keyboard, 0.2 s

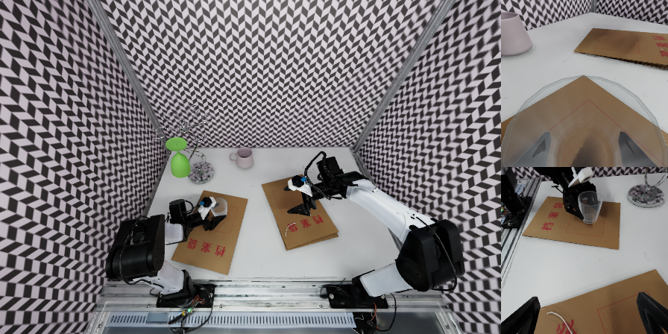R 144 620 334, -84 54 -1, 0 2 100, 93. L -144 748 349, 79 33 51, 55 -4 -83, 67. Camera 798, -1 78 63, 100 1 0

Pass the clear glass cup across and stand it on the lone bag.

R> s1 L> f12 s1 x11
